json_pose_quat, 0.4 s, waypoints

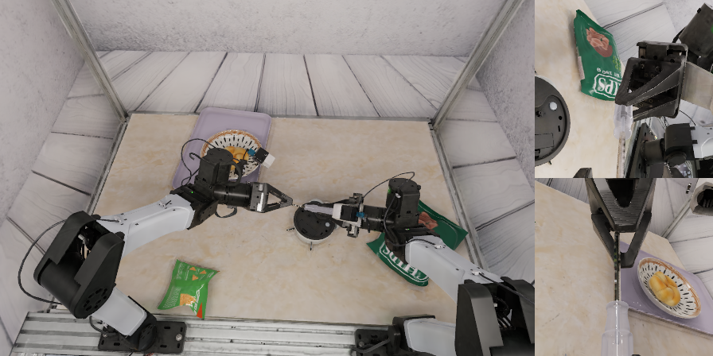R 275 -119 177, 27 94 -22, 87 -13 48, 17. L 281 -24 206, 2 -97 -26, -50 -23 83, 39. Camera -96 -1 867, 55 3 -83, 4 -100 0
{"right": {"position": [0.275, -0.119, 0.177], "rotation": [0.237, -0.483, -0.614, -0.578], "gripper": 0.017}, "left": {"position": [0.281, -0.024, 0.206], "rotation": [0.586, 0.767, -0.200, 0.169], "gripper": 0.039}}

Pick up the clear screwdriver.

{"right": {"position": [0.275, -0.120, 0.177], "rotation": [0.237, -0.485, -0.613, -0.577], "gripper": 0.000}, "left": {"position": [0.281, -0.036, 0.198], "rotation": [0.587, 0.769, -0.195, 0.162], "gripper": 0.040}}
